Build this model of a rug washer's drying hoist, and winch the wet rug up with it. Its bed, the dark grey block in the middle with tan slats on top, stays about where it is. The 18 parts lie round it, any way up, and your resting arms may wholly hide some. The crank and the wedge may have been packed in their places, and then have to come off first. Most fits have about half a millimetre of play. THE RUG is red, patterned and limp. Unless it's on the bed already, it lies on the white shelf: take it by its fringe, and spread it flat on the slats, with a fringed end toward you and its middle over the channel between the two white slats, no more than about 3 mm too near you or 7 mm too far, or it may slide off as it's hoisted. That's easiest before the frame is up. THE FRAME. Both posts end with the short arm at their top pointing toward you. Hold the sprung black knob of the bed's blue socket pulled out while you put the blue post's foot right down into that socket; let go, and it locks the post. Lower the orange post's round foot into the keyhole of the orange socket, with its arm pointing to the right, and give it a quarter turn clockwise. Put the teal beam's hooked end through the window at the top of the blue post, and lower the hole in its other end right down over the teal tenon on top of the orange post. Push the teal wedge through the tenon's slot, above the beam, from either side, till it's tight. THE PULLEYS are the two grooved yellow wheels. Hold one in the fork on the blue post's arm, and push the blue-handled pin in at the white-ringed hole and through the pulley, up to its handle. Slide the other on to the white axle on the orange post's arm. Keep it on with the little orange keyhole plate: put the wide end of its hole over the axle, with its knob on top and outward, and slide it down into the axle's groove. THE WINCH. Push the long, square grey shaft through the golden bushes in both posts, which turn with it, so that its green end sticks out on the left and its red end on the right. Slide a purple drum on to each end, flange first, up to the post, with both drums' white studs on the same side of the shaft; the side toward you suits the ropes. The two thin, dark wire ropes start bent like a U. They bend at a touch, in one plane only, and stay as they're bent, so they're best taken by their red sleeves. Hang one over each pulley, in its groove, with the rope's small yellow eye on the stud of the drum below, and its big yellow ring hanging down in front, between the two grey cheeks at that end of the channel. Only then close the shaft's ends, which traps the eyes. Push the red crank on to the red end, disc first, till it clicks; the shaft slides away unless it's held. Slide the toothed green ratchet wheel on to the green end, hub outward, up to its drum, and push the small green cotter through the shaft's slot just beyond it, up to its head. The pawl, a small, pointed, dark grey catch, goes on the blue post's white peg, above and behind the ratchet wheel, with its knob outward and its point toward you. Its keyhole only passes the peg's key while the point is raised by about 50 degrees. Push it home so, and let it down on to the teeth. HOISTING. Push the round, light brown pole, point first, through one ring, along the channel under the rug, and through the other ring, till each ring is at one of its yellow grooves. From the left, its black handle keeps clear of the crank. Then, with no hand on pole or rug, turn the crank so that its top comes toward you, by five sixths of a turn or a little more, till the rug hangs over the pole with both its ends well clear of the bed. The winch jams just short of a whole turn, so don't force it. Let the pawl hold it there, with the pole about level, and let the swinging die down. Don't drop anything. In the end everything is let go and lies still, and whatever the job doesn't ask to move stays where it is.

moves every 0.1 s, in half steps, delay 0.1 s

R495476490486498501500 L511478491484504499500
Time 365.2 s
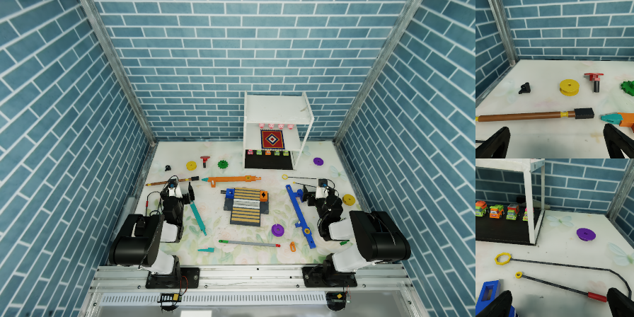C550 R595698374502526597599488501092 L436695372485519597599504515093

R489452481470498500500 L523458482468508498500
R484428475460498501500 L534434476458510499500
R482444469446496502500 L540452469444512498500
R485498455424498501500 L537506457422512499500
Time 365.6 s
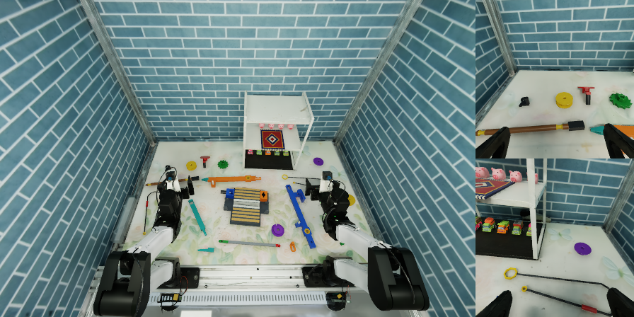C550 R594680374501525597599488502092 L440678372488519597599504511093

R486526443414498500500 L535532448412510500500
R486514437416498500460 L534520442416510500460
R486490435424500499460 L536496439422510499460
R488474435430500501473 L534484438426510499472
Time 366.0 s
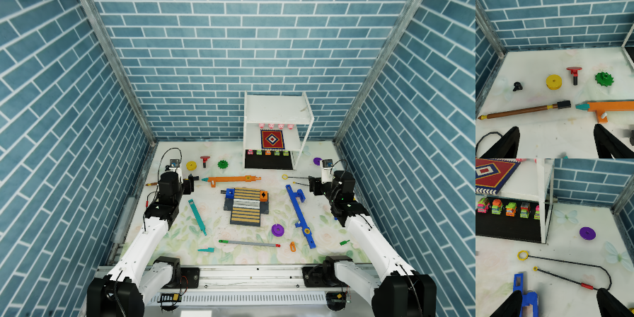C550 R591673370498554584599490508063 L446672368494549587600506503064

R488474435432500501492 L536482437428512499491
R489474431432500499500 L535480431428512499495
R485468431432498499500 L533476430430510499500
R485462429434498500500 L533470430432510499500
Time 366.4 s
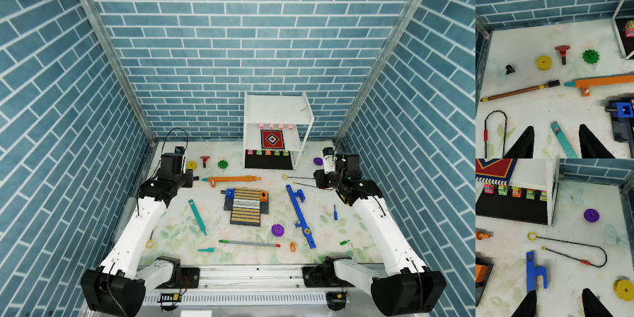C550 R589662365497574567599493512046 L452663363499572569600506495045

R487458429434500500500 L533466428432510499500
R485458425434498500500 L533464426432510499500
R485456421434498500500 L531462422432510499500
R489480429448498499500 L517482427446506500500
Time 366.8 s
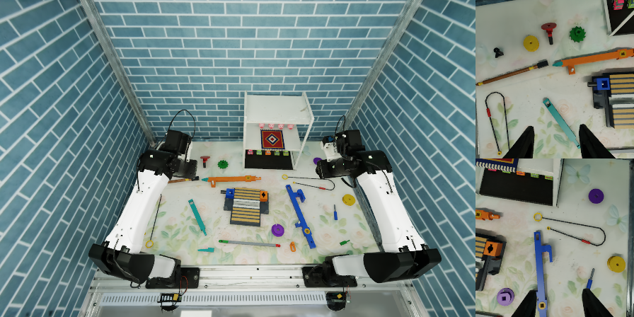C550 R587651361497588547599496514046 L458652358503588548599503488045

R494500434462500501500 L506502433460502501500
R498516444472500500500 L498516442472500502500
R495510462482500501500 L497510462482500501500
R495504478490500501500 L500504476490500501500
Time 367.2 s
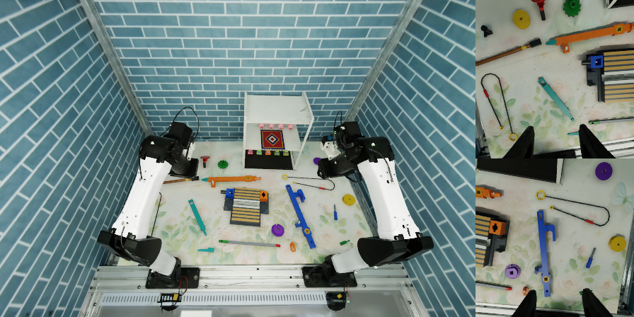C550 R586649355498595532599497515046 L459650352504594533599501485045

R495502484492500503500 L501500484494500498500
R495500490 L501498490
R498500496 L502498496
hold
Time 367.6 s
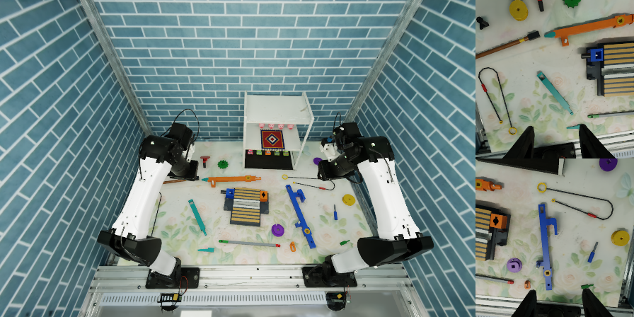C550 R585649353497596529599499515046 L459651349504596529599500485045

hold
hold
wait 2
R489504513511490491500
R478508526519480483500
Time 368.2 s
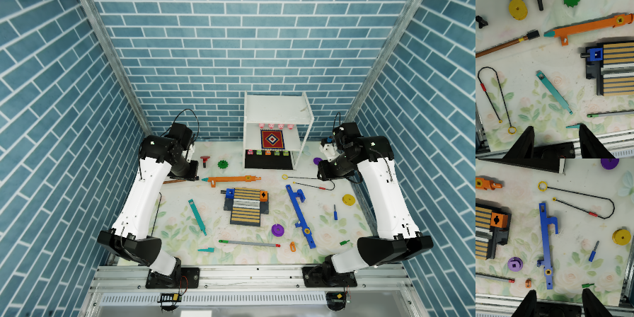C550 R585649353497596528599499515046 L459651349504596529599500485045

R468512536528472476500
R471508544534470470500
R477502550540470469500
R478498554542470467500
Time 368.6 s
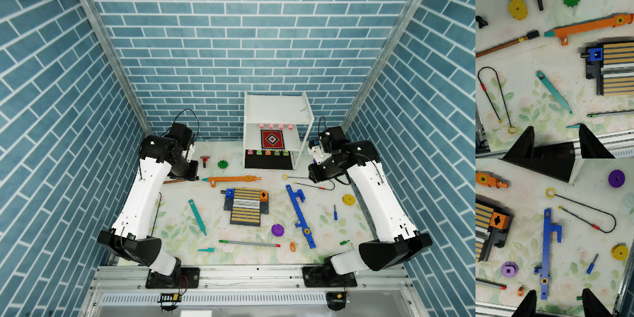C550 R578653356500594535595489529046 L459651349504596529599500485045

R480498555544470467485
R478496558544468467485
R476494560544468469492
R476490560546468469500
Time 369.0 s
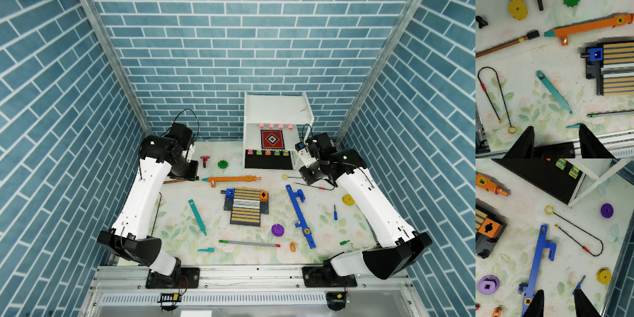C550 R573656362505587549586471543031 L459651349504596529599500485045

R474490558546468469500
R472488558546468469500
R470484558548468469500
R470482558548468471500
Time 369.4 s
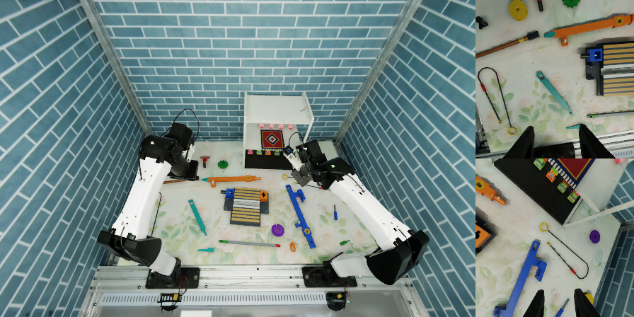C550 R568659369506578562572453552031 L459651349504596529599500485045

R470480556548468471500
R468476558548468473500
R466474556548468473500
R464474555548468473500
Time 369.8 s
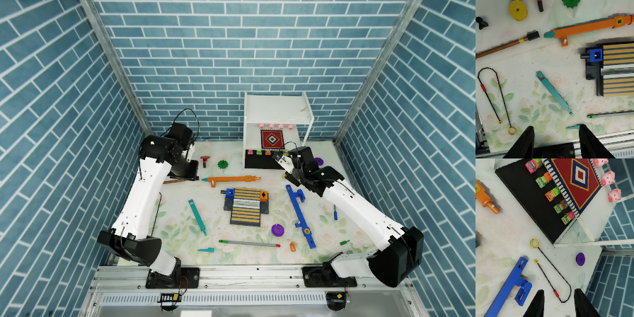C550 R562662376504567574554436555031 L459651349504596529599500485045

R463474553548468473500
R461474553548468473500
R461476553548468473500
R457482553548466473500
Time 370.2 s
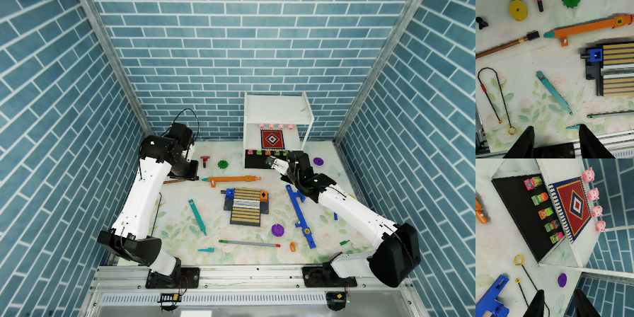C550 R557662382498553584535421551031 L459651349504596529599500485045

R457486549544468473500
R459482543541470477500
R464476536537474481500
R478472526529482490500
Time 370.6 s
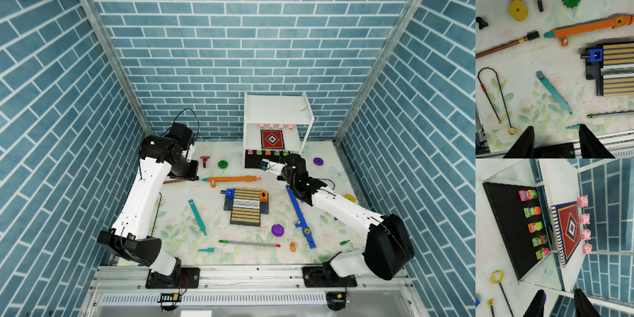C550 R551664389490541591516411542031 L459651349504596529599500485045

R483478521526486492500
R485484517522488493500
R485494517519488491500
R487498517519488491500
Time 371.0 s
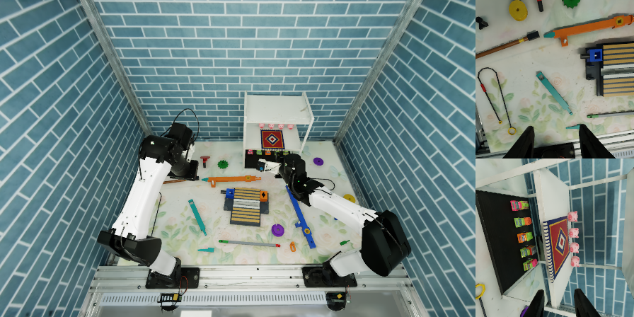C550 R547662391484534593508407535031 L459651349505596529599500485045

R489496517519488491500
R493494515518490493500
R499490512516494495500
R503490508512496497500
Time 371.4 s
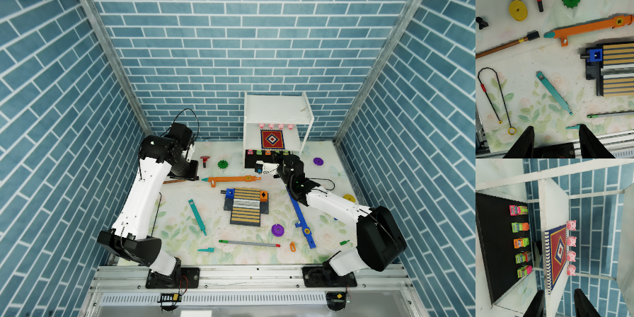C550 R544663393480530593501405531031 L459651349505595529599500485045

R504492506510498499500
R508496503508500499500
R508498503508502499500
R508498503506502500500
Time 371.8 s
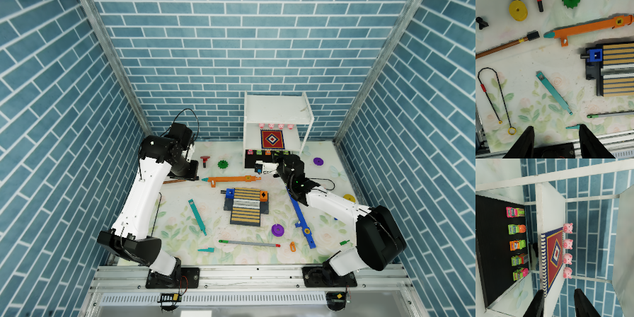C550 R544662394478528594500404529031 L459651349505595529599500485045

R508498503
R506494504
R504496502
hold
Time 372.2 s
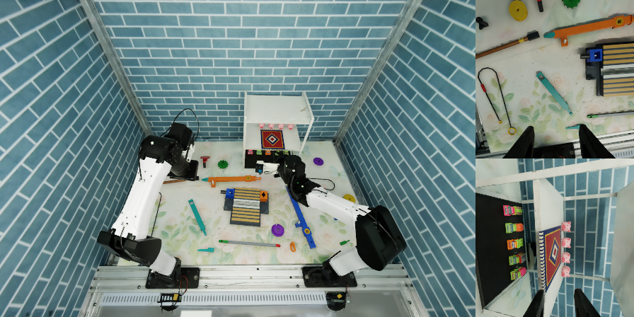C550 R545662394479526594500404527031 L459651349505595529599500485045

hold
hold
hold
R503522520512500499500
R507540540526500500500
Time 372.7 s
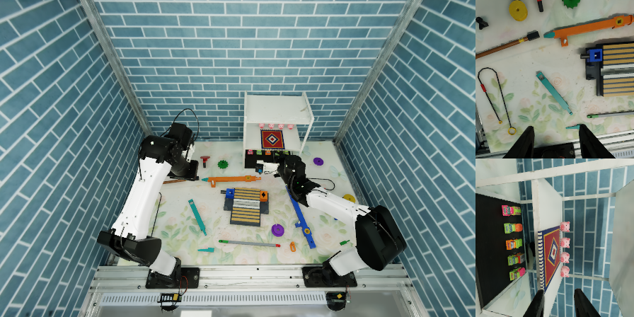C550 R545662394479525595500403525031 L459651349505595529599500485045

R510554555534500500500
R506540554540498499500
R499496544542496503500
R495464538543494507488
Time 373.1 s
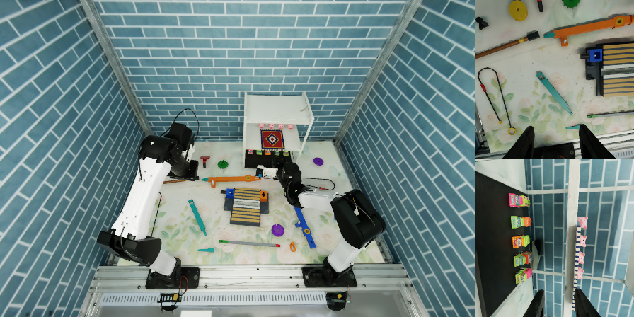C550 R548678402481519596497402519031 L459651349505595529599500485045

R494456534539494507488
R494466528530496506493
R494470528520496505500
R492464527516496505500
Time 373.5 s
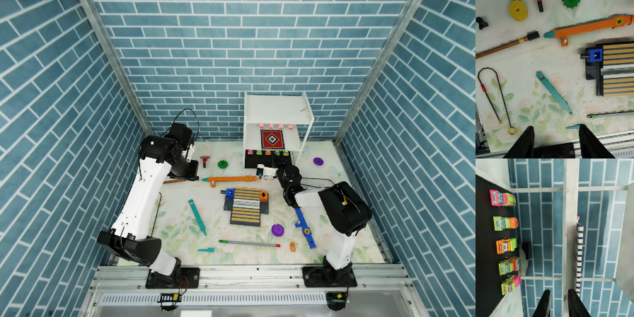C550 R548678406480506598497400506019 L459651349505595529599500485045

R492460529514496505500
R492468527512498503500
R492480527508498501500
R492484527
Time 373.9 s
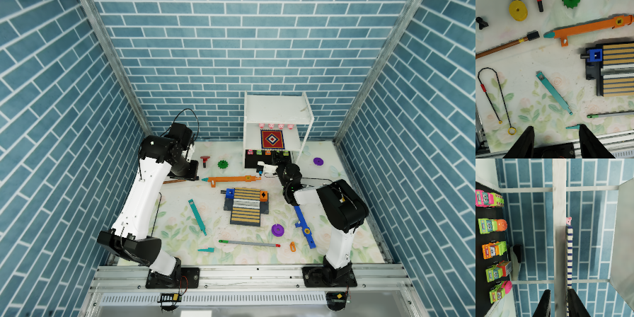C550 R548675409479501598499400501019 L459651349505595529599500485045

R493484522
R495484516
R495486512
R495486510
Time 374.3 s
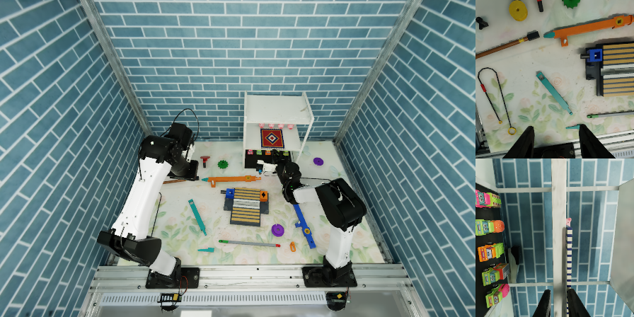C550 R548675411479500598499400500019 L459651349505595529599500485045

R495486510
R495486510
R497488508
R498496504
hold
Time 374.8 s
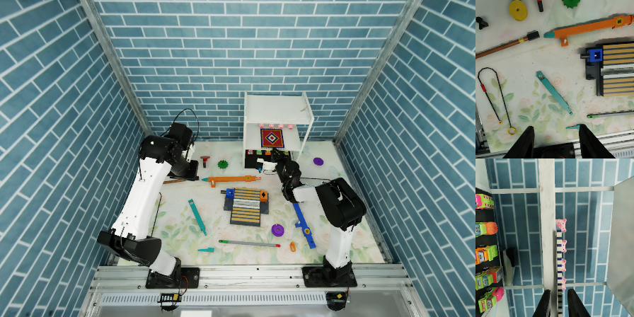C550 R547673412479498598500400498019 L459651349505595529599500485045

R498506500
hold
hold
hold
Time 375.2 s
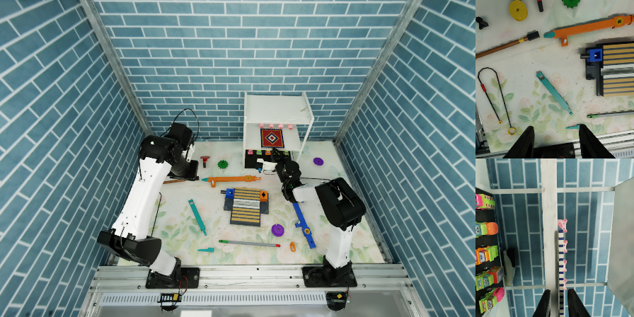C550 R547673412479498598499400498019 L459651349505595529599500485045

hold
R498498500
R498496500
R498494500498500500482
R500496500498500500482
R500496500498500500495
hold
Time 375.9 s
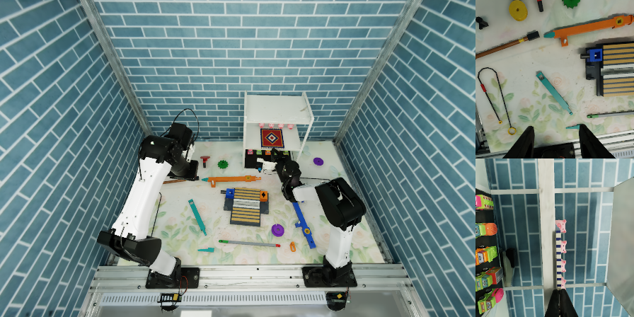C550 R547673412478498598500400498004 L459651349505595529599500485045

hold
hold
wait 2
R500500494
R499500488
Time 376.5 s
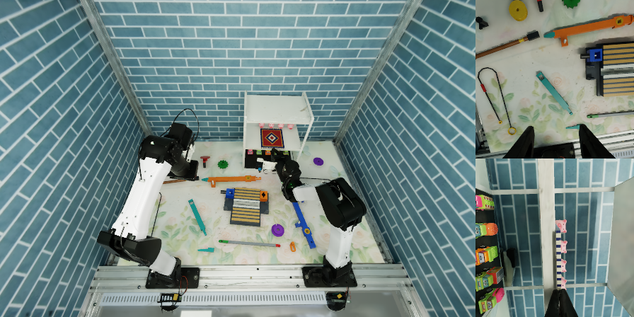C550 R547673412478499598500400499003 L459651349505595529599500485045

R501500482
R501500478
R503500480
R501500482
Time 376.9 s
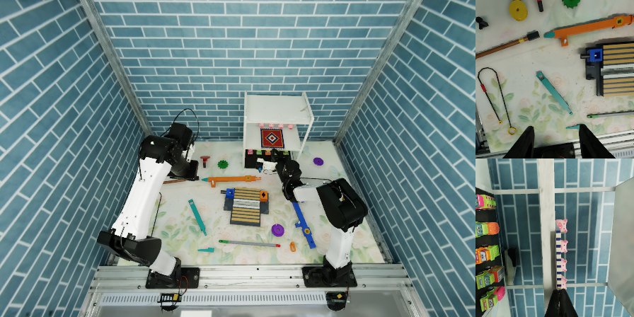C550 R547673412478500598499400500003 L459651349505595529599500485045

R501500486
R499500486
R499500486
R499500486
R499500488
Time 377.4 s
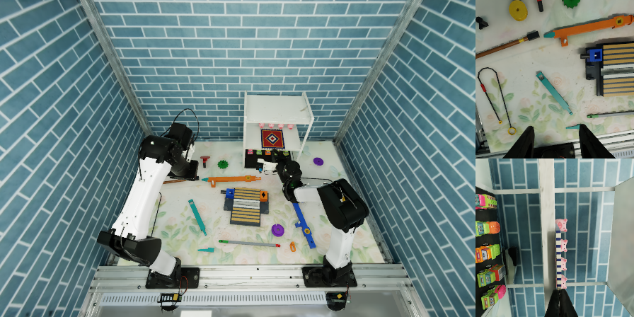C550 R548673411478500598499400500003 L459651349505595529599500485045

R498500494
hold
hold
hold
